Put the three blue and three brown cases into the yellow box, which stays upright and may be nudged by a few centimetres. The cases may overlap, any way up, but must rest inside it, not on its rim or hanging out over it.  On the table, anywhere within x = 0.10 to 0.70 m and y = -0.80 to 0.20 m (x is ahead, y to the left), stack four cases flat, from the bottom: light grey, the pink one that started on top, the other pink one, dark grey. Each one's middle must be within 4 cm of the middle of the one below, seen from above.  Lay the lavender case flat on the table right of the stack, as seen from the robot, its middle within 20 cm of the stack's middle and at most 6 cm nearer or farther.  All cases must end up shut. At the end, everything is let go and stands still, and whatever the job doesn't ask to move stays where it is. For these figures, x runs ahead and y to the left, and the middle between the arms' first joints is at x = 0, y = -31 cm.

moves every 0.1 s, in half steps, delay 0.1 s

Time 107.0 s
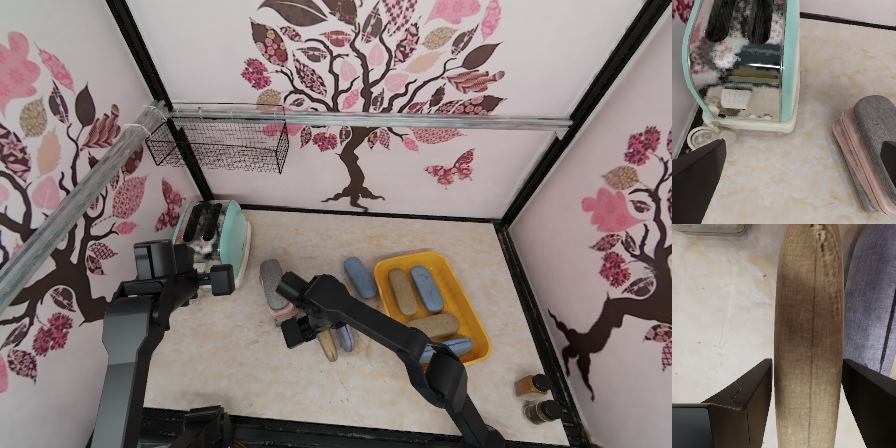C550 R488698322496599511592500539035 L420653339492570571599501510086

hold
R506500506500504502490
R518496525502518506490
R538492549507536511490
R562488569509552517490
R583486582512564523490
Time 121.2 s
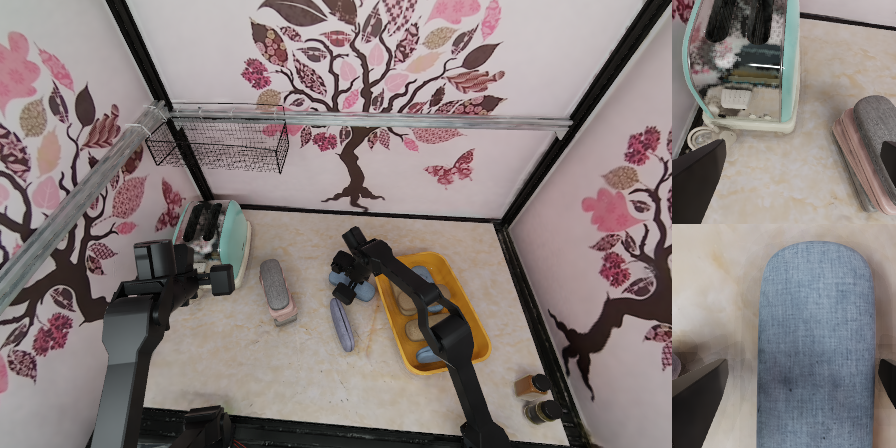C550 R507721367472595515551501586085 L419653339492570571599501510086

R498512500
R500510498500500500460
R500504500500500500460
R500502500500500500471
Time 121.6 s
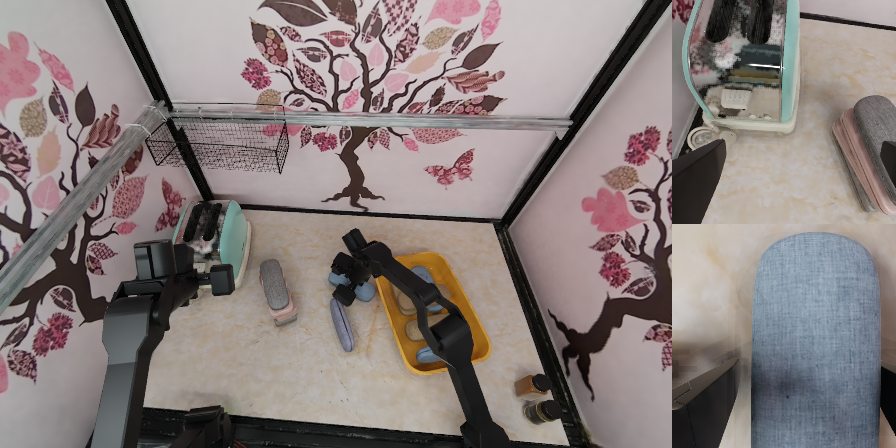C550 R507722367472595516551501586058 L419653339492570571599501510086

R500500500500500500484
R500500500500500500485
R500500500500500500485
R498490500
R496480496
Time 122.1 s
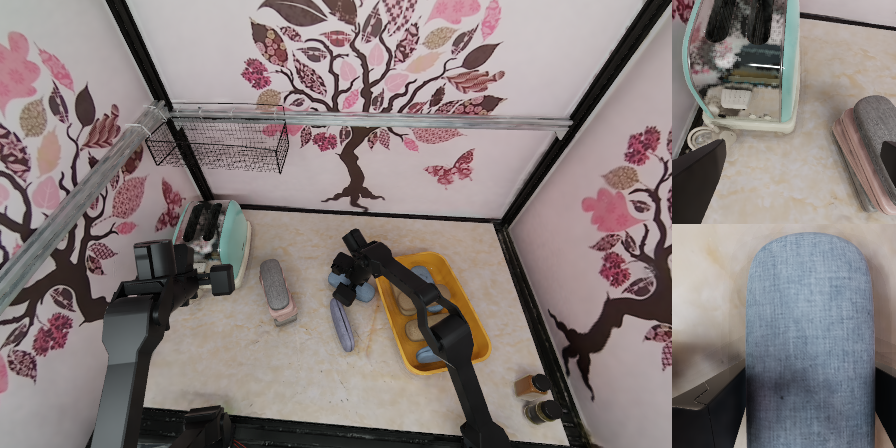C550 R507722367472595515551501586058 L419653339492570571599501510086

R487478491
R483482487
R487480491
R492474497
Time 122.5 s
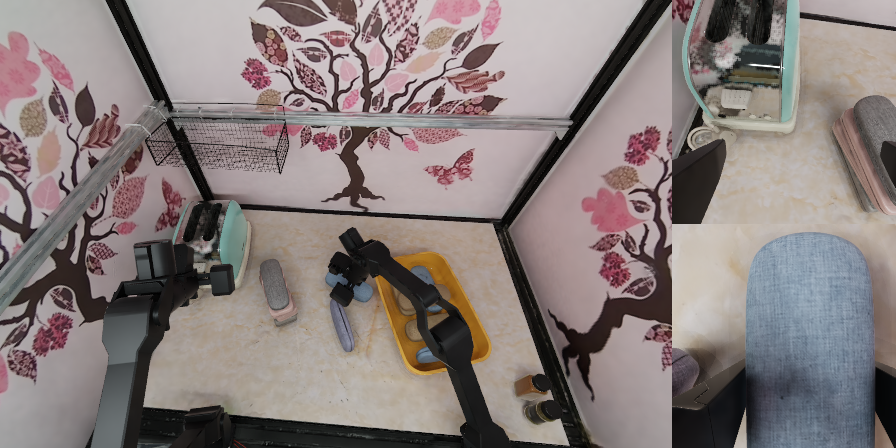C550 R504718365472595515550501587058 L419653339492570571599501510086

R496470498
R498470500
R500470500
R500470500
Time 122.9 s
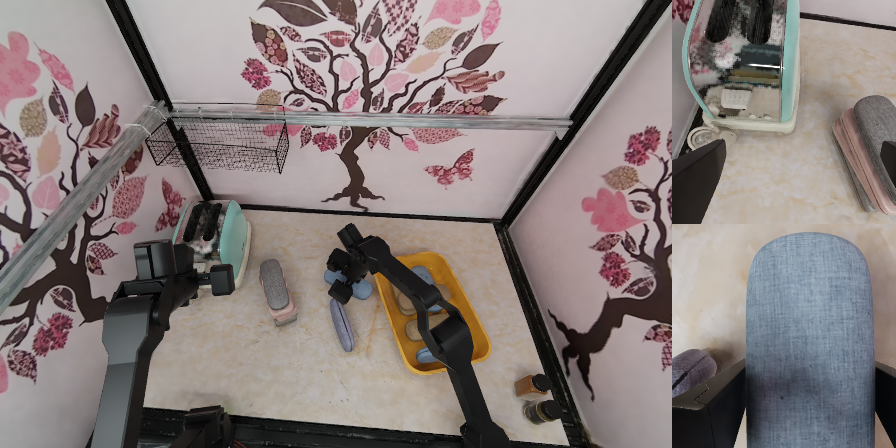C550 R504713365472595515550501587058 L419653339492570571599501510086

R500470500
R500468500
R500470500
R500472500
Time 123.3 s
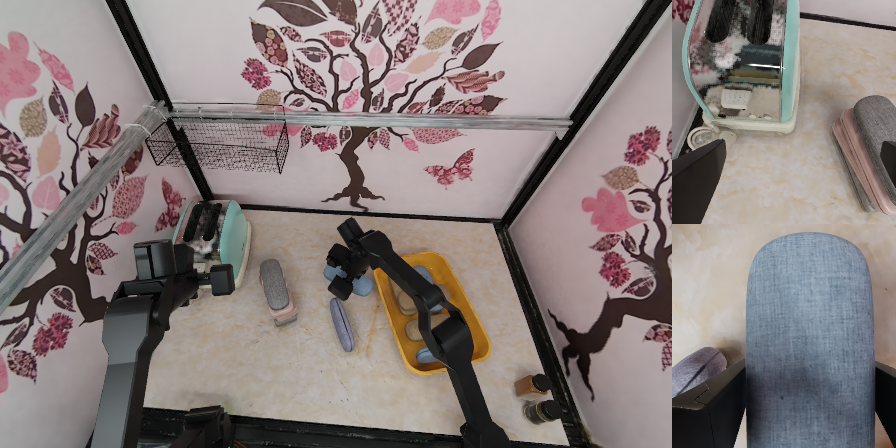C550 R504707365472595515550501587058 L419653339492570571599501510086

R500470500
R502470500
R500482500
R500494502
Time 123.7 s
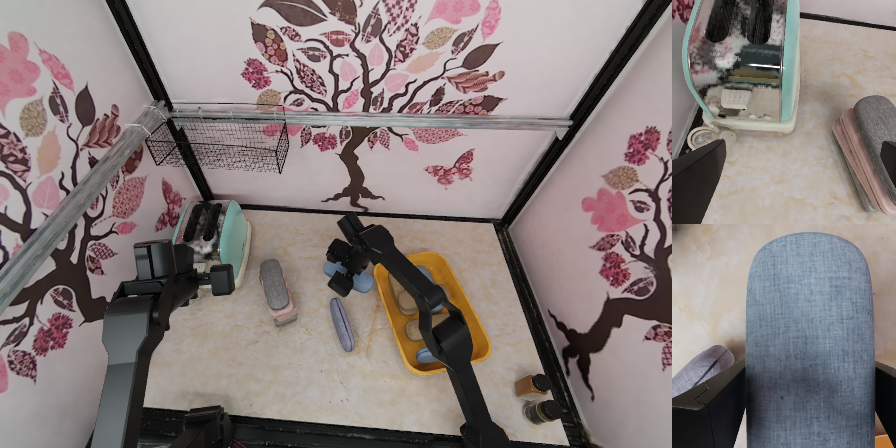C550 R504701365472595516550501587058 L419653339492570571599501510086

hold
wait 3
R504500502
R514500505500496498490
R529500506500488496490
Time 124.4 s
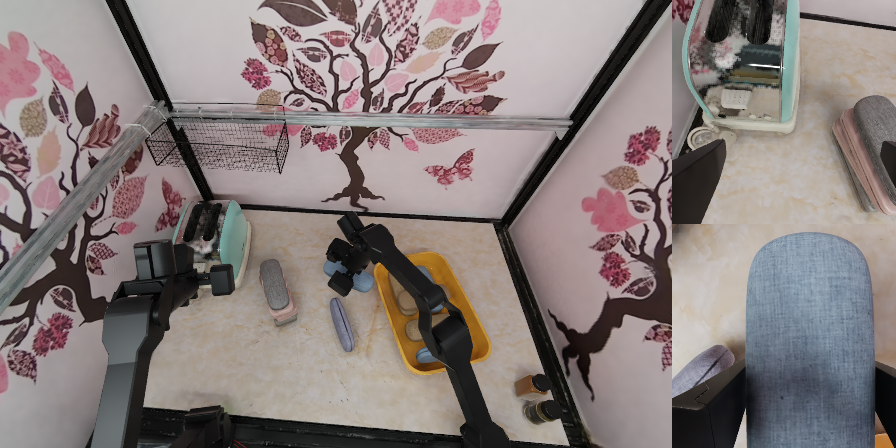C550 R505702365472595515550501587058 L419653339492570571599501510086

R541498511502482496490
R553500512502478496490
R563498513504474496490
R571498513504470494490
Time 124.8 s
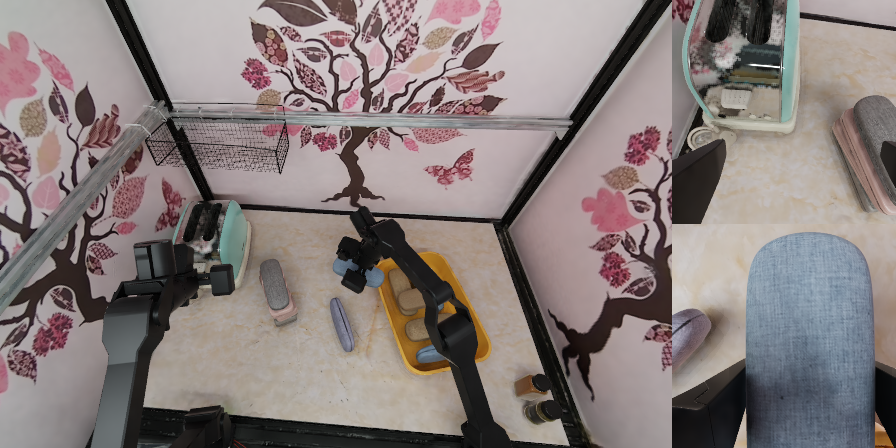C550 R515701368472595512537499593058 L419653339492570571599501510086

R575498510504468494490
R579496508504466496490
R581496506504466498490
R580496502504466498490
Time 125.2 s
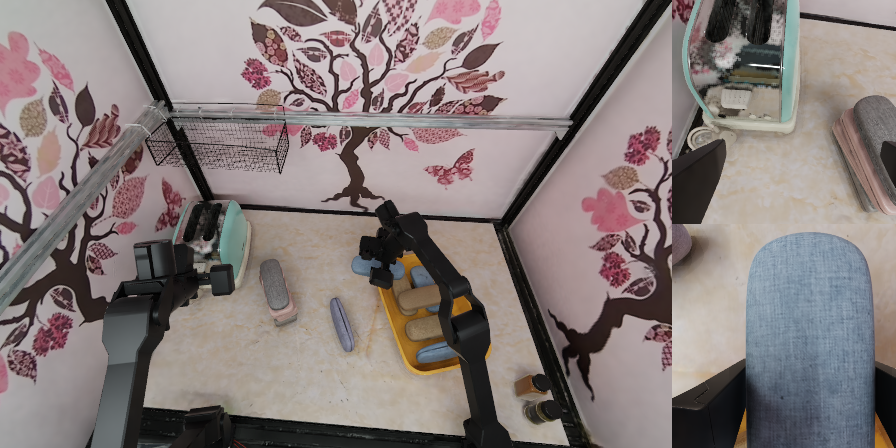C550 R531701370472596508514496599058 L419653339492570571599501510086

R578494500504466500490
R574494496504468500490
R566494495504470502490
R560494493504472502490
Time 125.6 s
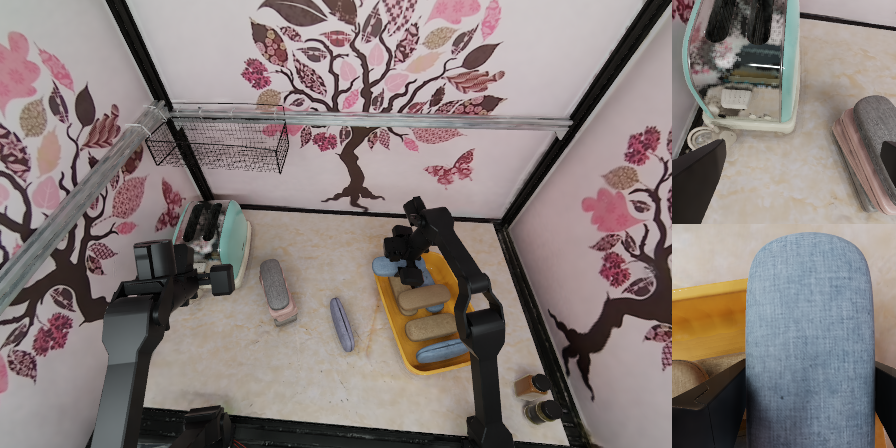C550 R546699370470595504493494600058 L419653339492570571599501510086

R552496492504476502490
R540494495504480502490
R530496496502486504490
R518498497502492502490
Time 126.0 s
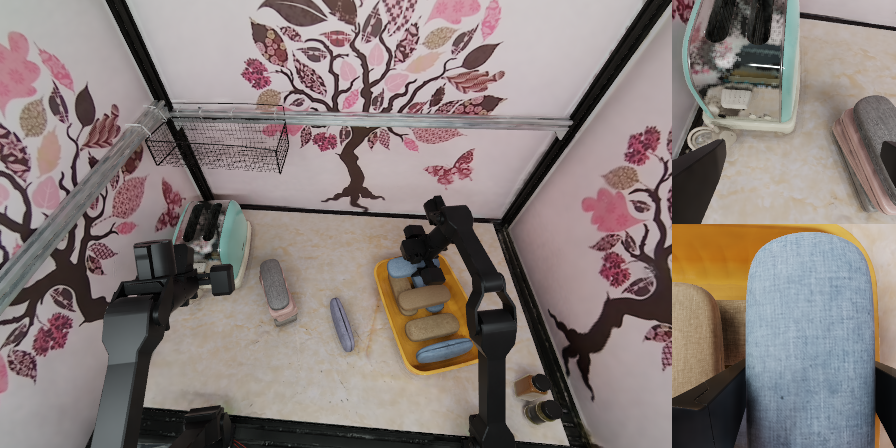C550 R555698368467594501479492597058 L419653339492570571599501510086

R506500498
hold
hold
hold
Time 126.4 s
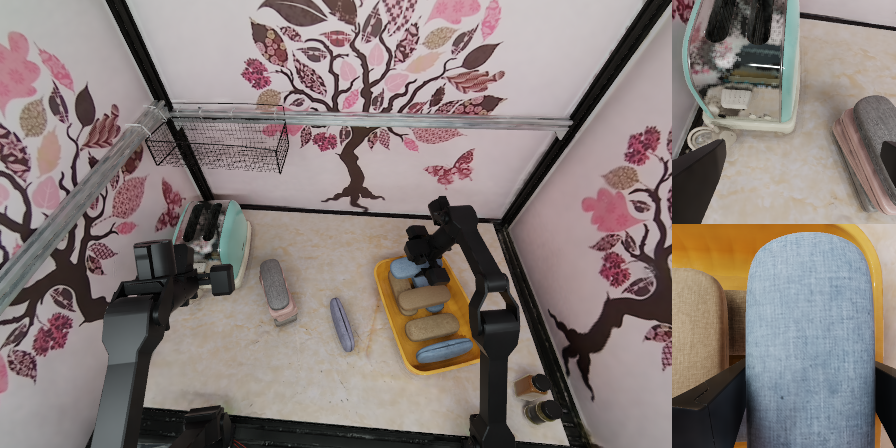C550 R556698368467594501478491597058 L419653339492570571599501510086

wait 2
R500512500
R500522500
R500530502
R500528502
R500528500
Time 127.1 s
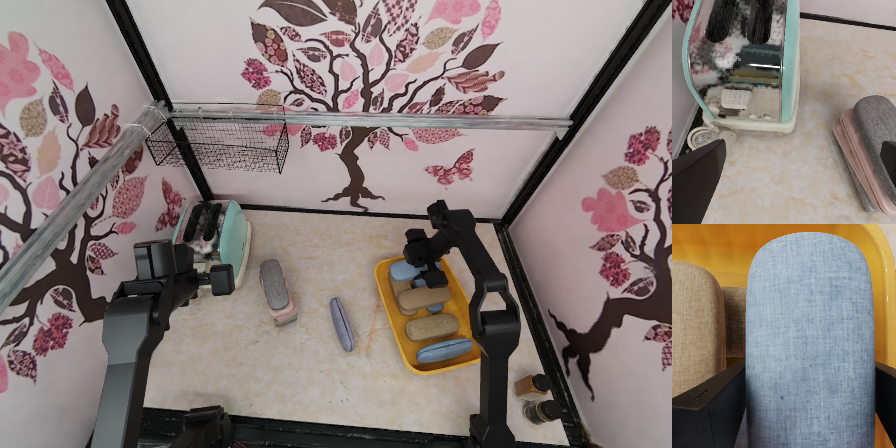C550 R556703368467594501478491597058 L419653339492570571599501510086

R500528500
R500526502
R500526502
R500522502
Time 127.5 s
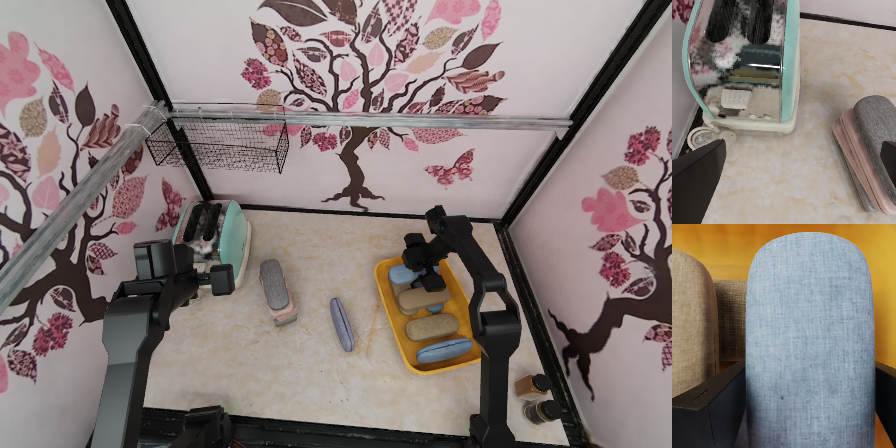C550 R556708368467594501478491597058 L419653339492570571599501510086

R498520500
R500508500500500500514
R500504500500500500514
R500500500500500500512
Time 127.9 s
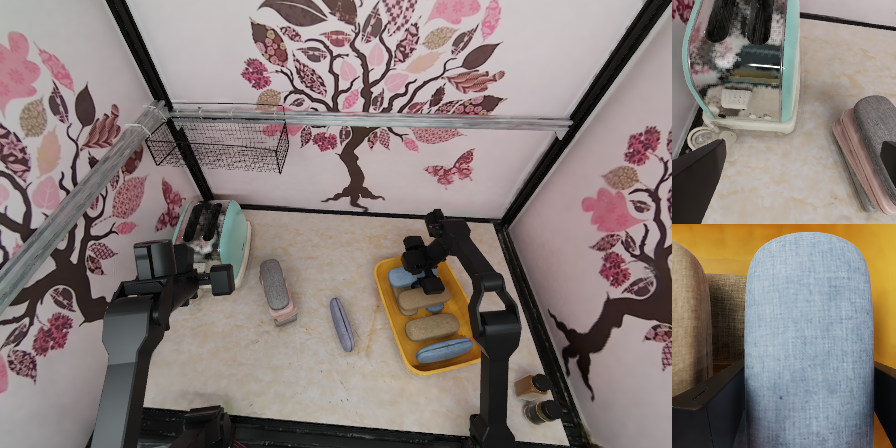C550 R556711368467594501478491597074 L419653339492570571599501510086

hold
hold
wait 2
R500490500
R500480500
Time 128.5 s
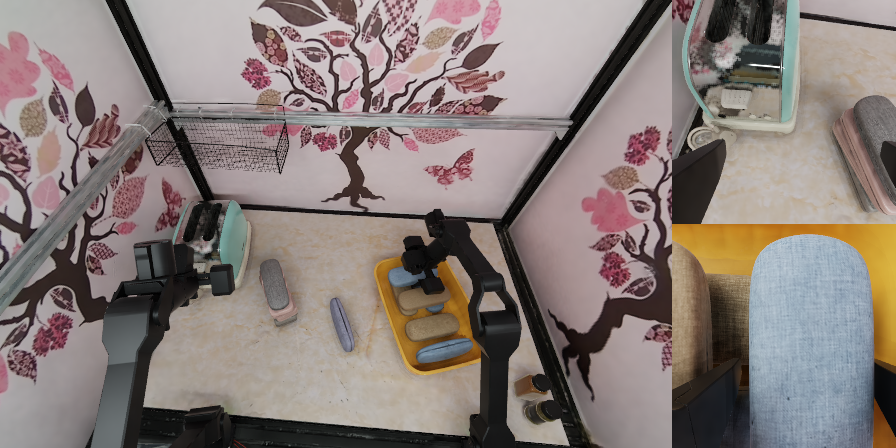C550 R556710368467594501478490597070 L419653339492570571599501510086

R500474500
R500474500
R500476498
R500476498
